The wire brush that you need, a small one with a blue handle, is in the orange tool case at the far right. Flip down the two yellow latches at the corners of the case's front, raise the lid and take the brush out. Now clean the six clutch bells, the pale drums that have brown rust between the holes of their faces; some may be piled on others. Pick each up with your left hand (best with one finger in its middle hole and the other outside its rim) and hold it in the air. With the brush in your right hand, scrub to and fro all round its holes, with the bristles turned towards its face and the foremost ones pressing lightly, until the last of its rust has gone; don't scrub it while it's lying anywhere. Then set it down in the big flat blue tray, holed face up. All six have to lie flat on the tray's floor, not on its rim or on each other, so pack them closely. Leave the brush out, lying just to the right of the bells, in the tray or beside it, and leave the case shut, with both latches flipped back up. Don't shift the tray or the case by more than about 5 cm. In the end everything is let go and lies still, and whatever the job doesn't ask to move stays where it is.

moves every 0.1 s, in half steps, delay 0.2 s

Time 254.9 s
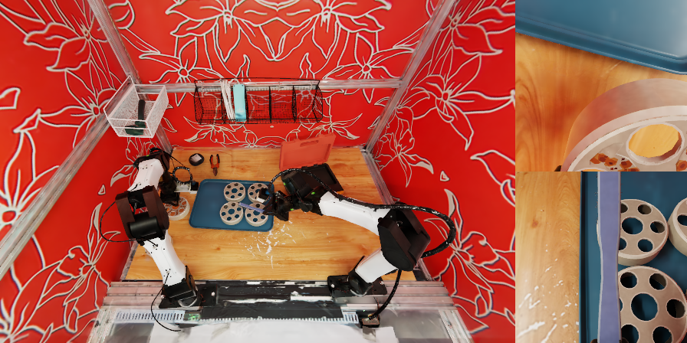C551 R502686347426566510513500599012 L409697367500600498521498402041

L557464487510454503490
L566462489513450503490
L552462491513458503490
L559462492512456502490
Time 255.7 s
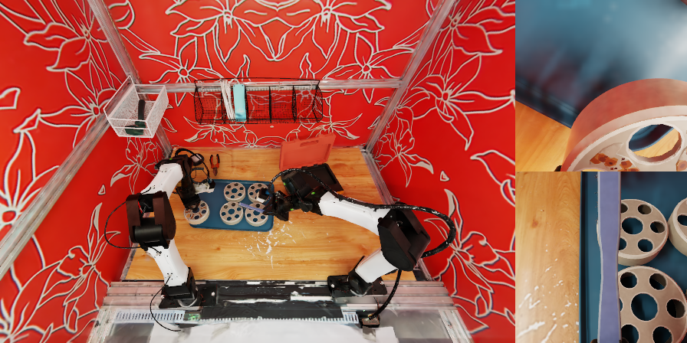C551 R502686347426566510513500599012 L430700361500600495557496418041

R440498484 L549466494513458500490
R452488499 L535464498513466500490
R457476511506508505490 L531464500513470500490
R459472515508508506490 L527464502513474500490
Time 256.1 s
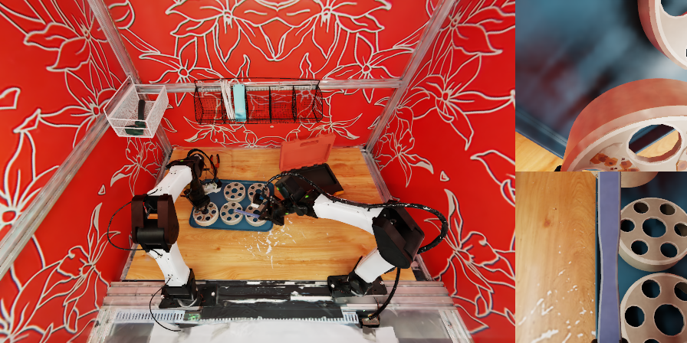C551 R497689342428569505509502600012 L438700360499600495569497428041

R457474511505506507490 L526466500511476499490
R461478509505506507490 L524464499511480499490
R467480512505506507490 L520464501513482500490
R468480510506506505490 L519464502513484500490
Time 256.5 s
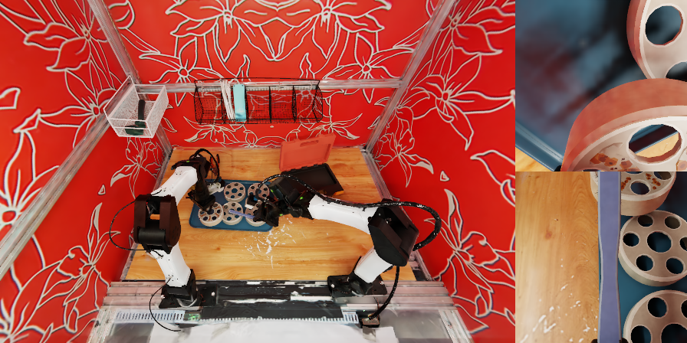C551 R493688342427568507510502599012 L441700359499600496576498435041

R467478512506506505490 L519464502514484499490
R467476512505506507490 L516464503514486499490
R470476511505504507490 L513464503513486497490
R476478514505504507490 L509464505513490497490
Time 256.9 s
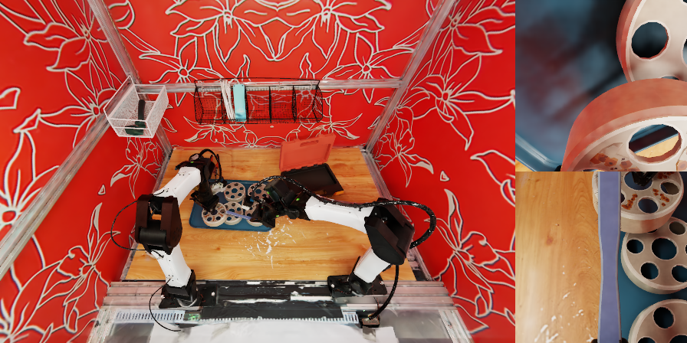C551 R489688341428569507511502599012 L444701358498600496580499440041

R481478513505504507490 L506462508513494497490
R484478513505504507490 L505462507513496497490
R484478513505504507490 L505462507513498497490
R484478513506504505490 L505462507513498497490
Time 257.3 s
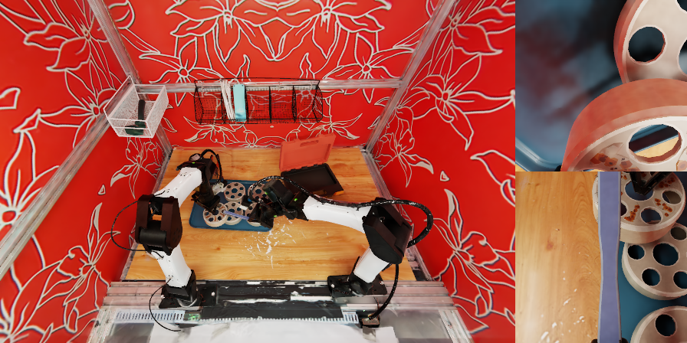C551 R488688341428569507511502599012 L445701358498600496582499443041

R484478513506504505490 L505462507513498497490
R487482513506502505490 L502466507511498499490
R492488509 L503476505507498498490
R499498504 L502488504
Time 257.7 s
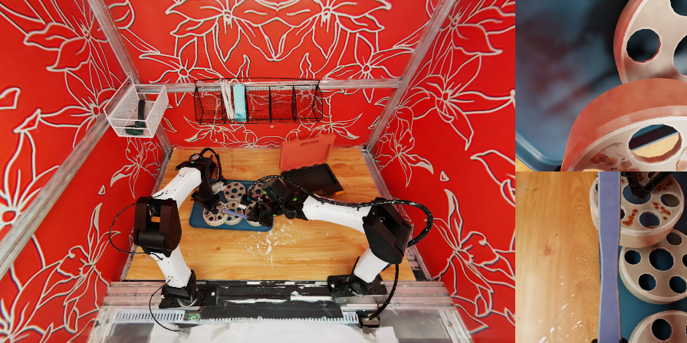C551 R487686342426567509513500599012 L445697358499600500583501444041

R500500503 L501494506
R500500500 L502496507
L502498507
L502500504
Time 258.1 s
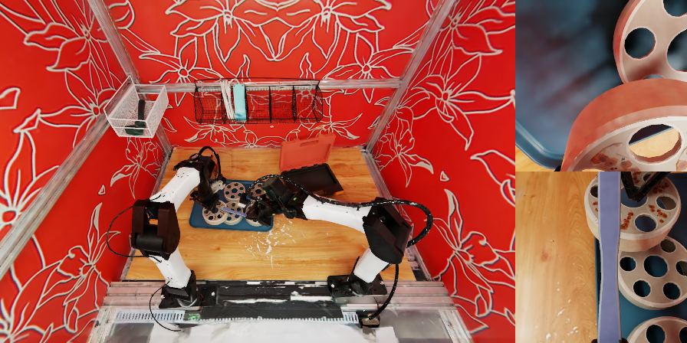C551 R486685342426566510513499599012 L445696358499600500583501444041

hold
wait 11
R505520522499500494490
R510538545497498487490
R510542547497498487490
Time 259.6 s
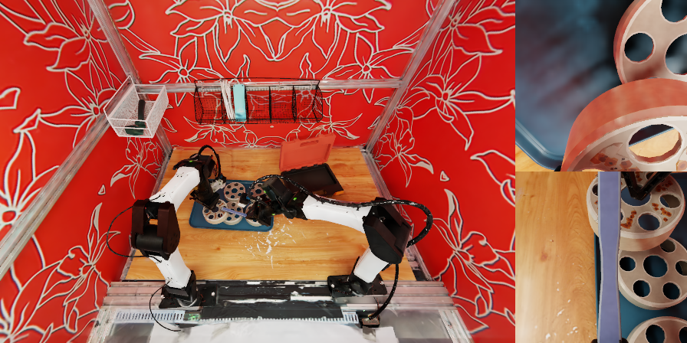C551 R486686342426567510513499599012 L445695359500600501583501444041

R522552552497498482490
R527556549495498481490
R522546539496496483490
R507524542493496474490
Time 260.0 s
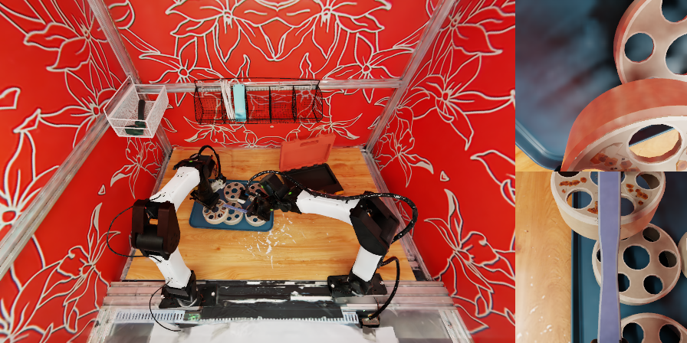C551 R486691350430571511514499599012 L445696359500600501583501444041

R491500539491496464490 L499502502502498501490
R472478534492498457490
R475480518491498451490
R481500479486498445490 L498500499499498502490
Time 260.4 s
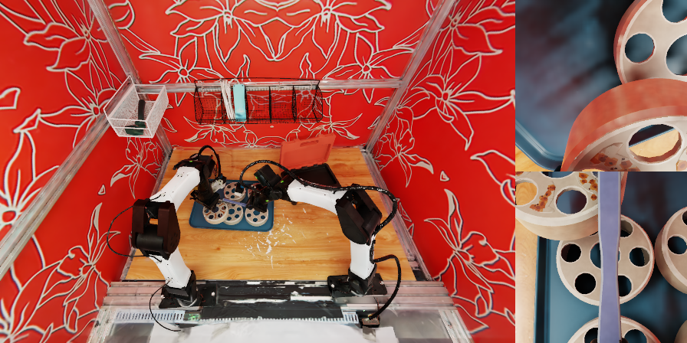C551 R482690363438578511515498599012 L446696359500600501583501445041

R487518456483498442490
R514542455484500450490
R535556464483502460490 L498500496
R553566486485506467490
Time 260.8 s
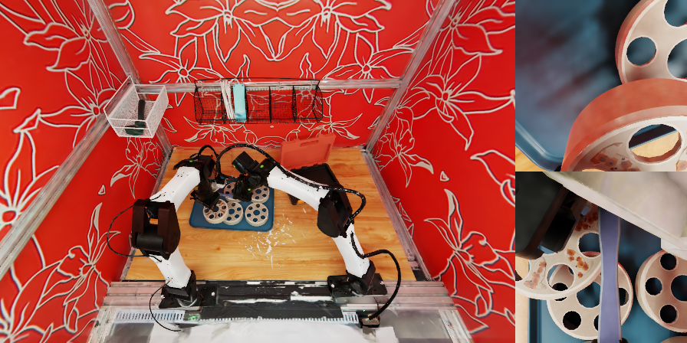C551 R471684363450586511512495599012 L445696359500600502584501445041

R546568504487508471490
R534556512491506480490
R526538519491504485490
R526520493493502489490
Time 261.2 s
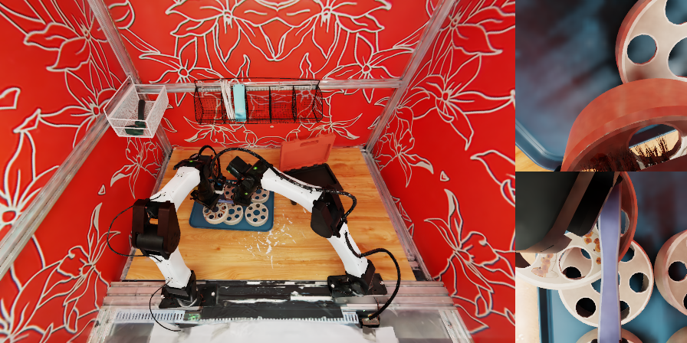C551 R473689361459591508512497599012 L445696359499600501584501445041

R528506469494500495490
R533520485493500489490
R538534516491504482490
R531518500493502486490 L500496503
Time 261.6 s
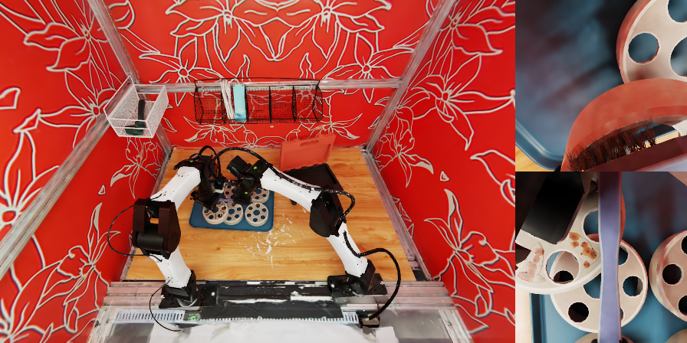C551 R473690361459591508513497599012 L445696359499600500584501445041

R526504475495498493490 L500496503
R533520488493500489490 L500498503
R540534515491504482490 L500498503
R542510503491502485490 L500498503503490500490
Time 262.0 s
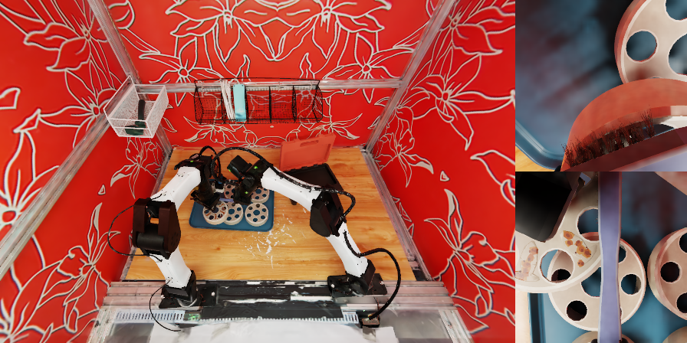C551 R474690362459591508514497599012 L445696358499600500584501445041

R545484483495500491490 L500496503503482500490
R550476468495498493490 L500498503501478498490
R552484465495496496490 L500498503501474498490
R546494473497496500490 L500498503503468500490
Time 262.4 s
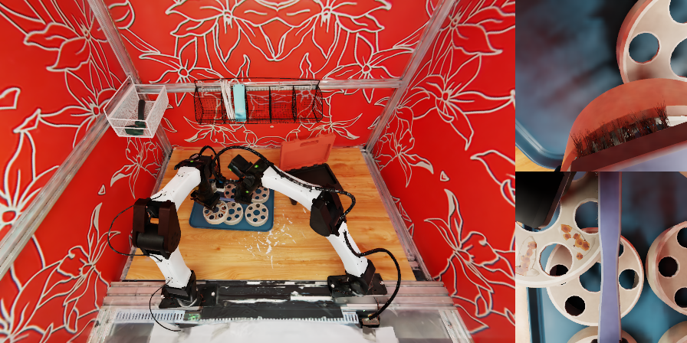C551 R476689361461592507514498599012 L445696359499600500586501450041

R539510481498496499490 L502498501501476498490
R530516489498498496490 L500498500501484498490
R538520501496500492490 L500498500501492498490
R550524508496502486490
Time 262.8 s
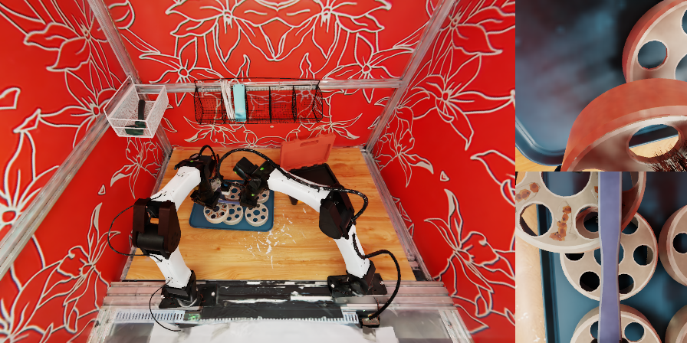C551 R480689358461592507514498599012 L445696359499600500591501459041

R554522513496502486490
R555520515496502486490
R537512496495498491490
R518504478494496495490
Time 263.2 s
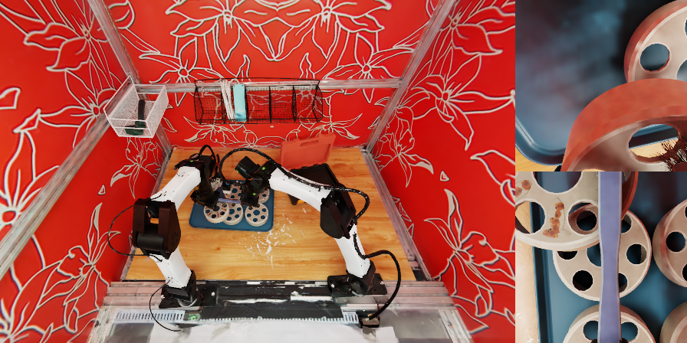C551 R482690361460591508515498599012 L445696359499600500592501461041

R530512483495496491490
R548520498493500486490
R534512487495498491490
R516504471494494495490
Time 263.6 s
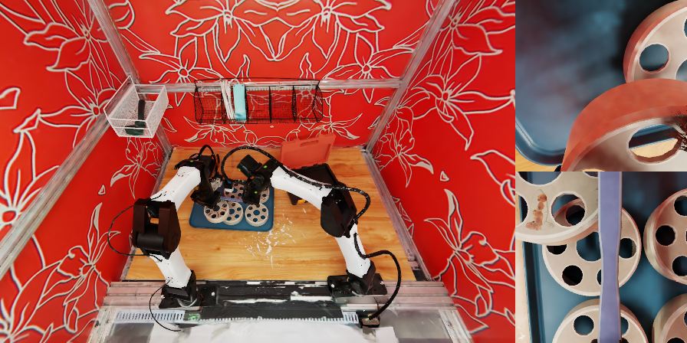C551 R482690362460591508515497599012 L445696359499600500592501461041

R532512483493498489490
R554520498493502484490
R552520496493502484490
R542508480493500486490 L501500498500492500490
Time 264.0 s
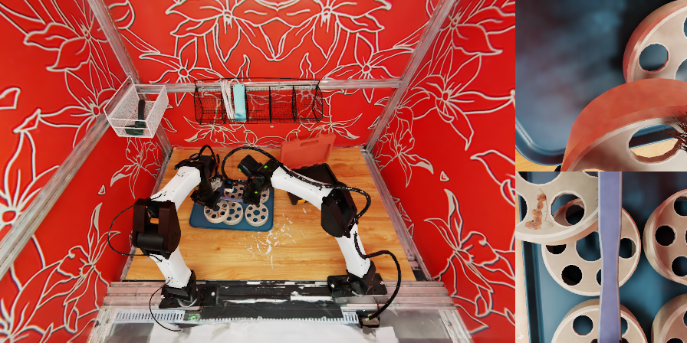C551 R483690362460591509515497599012 L446696359499600500592501461041

R535500470492500488490 L501500498500484500490
R532494461493500489490 L500500500500480500490
R530492460493500489490 L497502500500480500490
R526490459492498491490 L497504500499484502490
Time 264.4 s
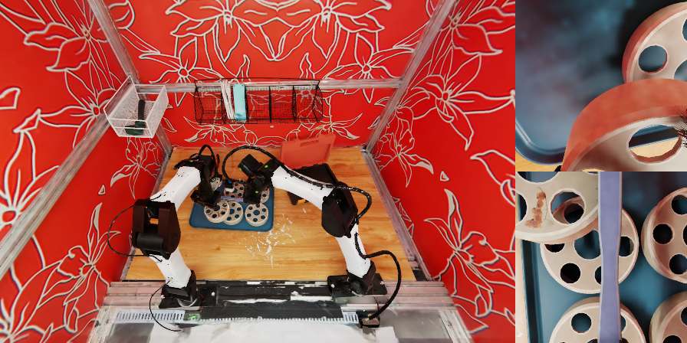C551 R483689362460591509515497599012 L446696359500600501594500466041

R520490460494498492490 L497506500499486502490
R519488464495498493490 L497506500499488502490
R520488470494500495490 L497506500500490503490
R522494474495500496490 L497506500500480503490
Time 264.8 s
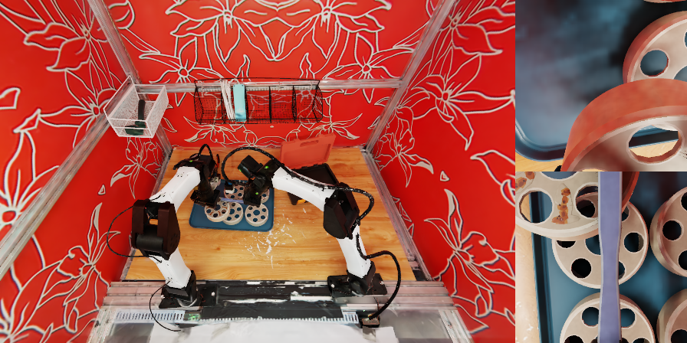C551 R483688359461592508514498599012 L446695359500600501596500473041

R521502478496498499490 L496508499497468503490
R521506478 L493510499497466503490
R519506480 L494510501497474503490
R518504481494498498490 L494510501497484503490
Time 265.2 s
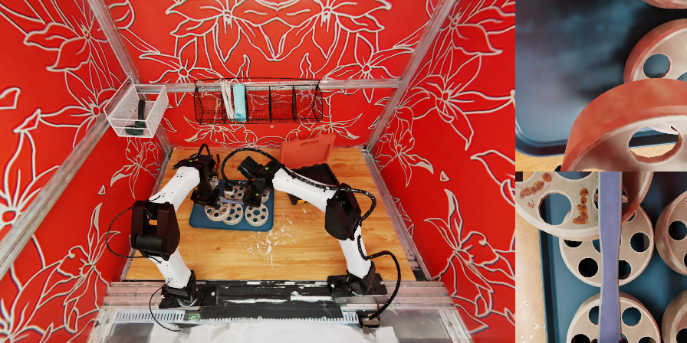C551 R484688358460591508514497599012 L446695358500600501598500481041

R519504480495498496490 L496510502497492503490
R521504478494498495490 L496510502
R518504481494498495490 L496510502
R513504487495498496490 L496510502
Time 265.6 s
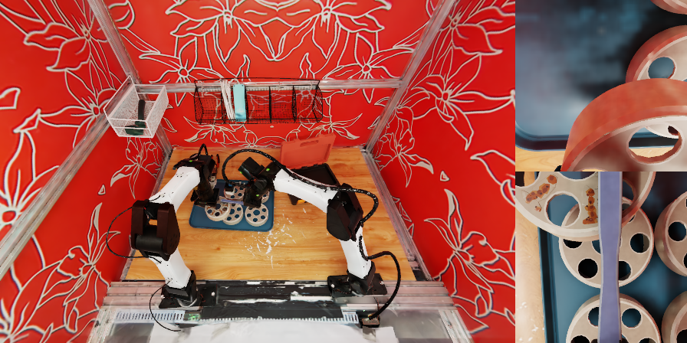C551 R484688357460591508514497599012 L446695358500600501599500489041

R510504490 L496510502
R508504494 L496510502
R505502497 L496510502
R503502500 L496510502
